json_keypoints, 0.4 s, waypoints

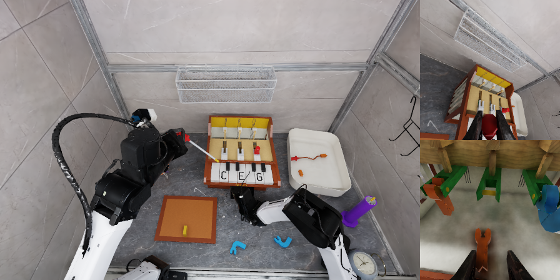R 419 16 37, 93 10 -36, 12 -99 2, 37. L 292 222 468, 94 -20 -26, 0 -79 61, 17. Camera -102 92 877, 67 7 -73, 8 -100 -2
{"right": {"points": [307.7, 3.8, 80.5, 415.6, 44.3, 36.7, 422.3, -12.2, 37.8]}, "left": {"points": [178.9, 246.2, 499.3, 292.4, 207.9, 479.3, 292.2, 236.8, 456.9]}}

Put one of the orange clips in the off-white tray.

{"right": {"points": [323.2, 7.1, 71.2, 426.6, 57.3, 26.1, 438.1, 0.5, 26.5]}, "left": {"points": [178.7, 246.2, 499.5, 292.1, 214.5, 474.4, 292.1, 230.3, 462.1]}}
